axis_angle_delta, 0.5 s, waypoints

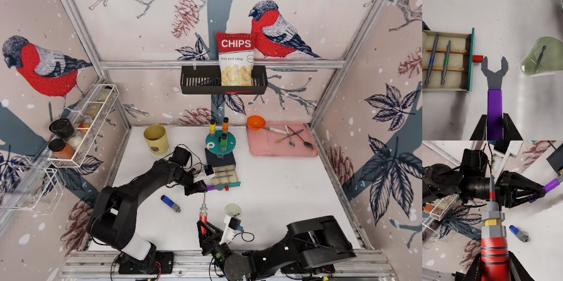R 92 88 170, 82 58 -1, 33 -48 -81, 26. L 261 87 108, 1 -66 -75, -98 -15 11, 15. Camera -131 57 885, 65 0 -76, 0 -100 0

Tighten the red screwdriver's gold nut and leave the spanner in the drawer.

right position: 0.0 -0.1 0.0; rotation: 0.31 0.45 -0.84 1.5; gripper: 0.0
left position: 6.6 -5.6 -1.0; rotation: 0.13 -0.96 -0.23 16.0; gripper: 0.0
